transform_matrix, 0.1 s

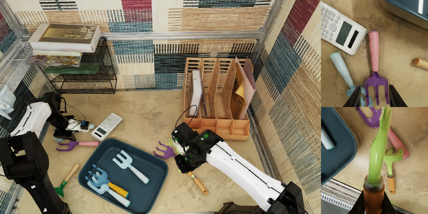R 191 -155 148, 12 13 -98, 42 -91 -7, 22. L 373 344 107, 4 -20 -98, -100 8 -6, 40. Camera -115 -55 899, 63 -1 -78, -3 -100 -1
right matrix: 0.901 0.418 0.118 0.191 0.403 -0.905 0.132 -0.155 0.162 -0.071 -0.984 0.148; gripper: 0.022
left matrix: -0.089 -0.995 0.039 0.373 -0.976 0.079 -0.204 0.344 0.200 -0.056 -0.978 0.107; gripper: 0.040

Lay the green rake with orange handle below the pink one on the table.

right matrix: 0.939 0.333 0.088 0.205 0.325 -0.941 0.100 -0.226 0.116 -0.066 -0.991 0.127; gripper: 0.000
